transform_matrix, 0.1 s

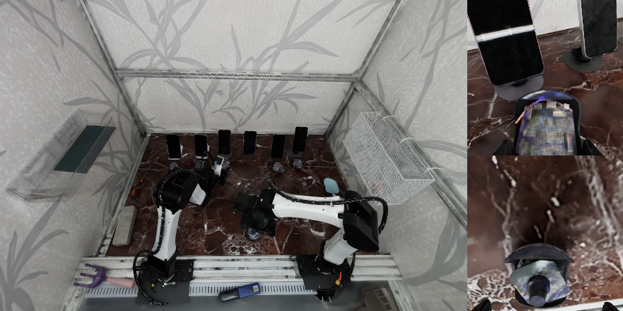R 127 -47 67, -1 1 -100, -29 -96 0, 84. L 455 89 41, 86 -43 -28, -45 -89 -1, 57. Camera -122 76 854, 63 -5 -78, -4 -100 3
right matrix: 0.958 -0.285 -0.006 0.127 -0.285 -0.958 0.005 -0.047 -0.008 -0.003 -1.000 0.067; gripper: 0.084
left matrix: 0.242 -0.451 0.859 0.455 -0.131 -0.892 -0.432 0.089 0.961 -0.008 -0.275 0.041; gripper: 0.057

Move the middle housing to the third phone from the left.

right matrix: 0.960 -0.281 -0.002 0.127 -0.281 -0.960 0.010 -0.047 -0.005 -0.009 -1.000 0.066
left matrix: 0.277 -0.443 0.852 0.460 -0.141 -0.896 -0.421 0.090 0.950 -0.003 -0.311 0.028; gripper: 0.052
